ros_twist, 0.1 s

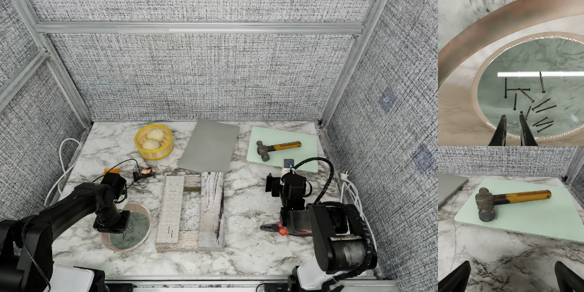R 386 -307 74, 90 -7 -42, -6 -100 5, 92. L 197 285 27, -3 4 -100, -4 -100 -4, 11. Camera -131 -64 872, 64 0 -77, 0 -100 0

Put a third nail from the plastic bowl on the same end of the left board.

right_twist: {linear: {x: 0.000, y: 0.000, z: 0.000}, angular: {x: 0.00, y: 0.00, z: 0.00}}
right_gripper: {position: 0.092}
left_twist: {linear: {x: 0.003, y: -0.002, z: 0.014}, angular: {x: 0.00, y: 0.00, z: 0.00}}
left_gripper: {position: 0.011}
